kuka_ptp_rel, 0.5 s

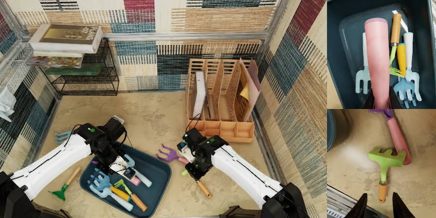R joints 31 74 55 -65 0 -7, 196 -190 104, 8 6 -99, 61 -79 0, 39. L joints -36 85 73 -73 14 93, 195 113 144, -10 -24 -97, -78 62 -8, 18. Camera -115 -55 899, 63 -1 -78, -3 -100 -1

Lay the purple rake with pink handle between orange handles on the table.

R: GRIP(40.0)
L: PTP_REL {A1 26.09, A2 8.70, A3 9.18, A4 -2.19, A5 -1.09, A6 7.77}
L: GRIP(0.0)
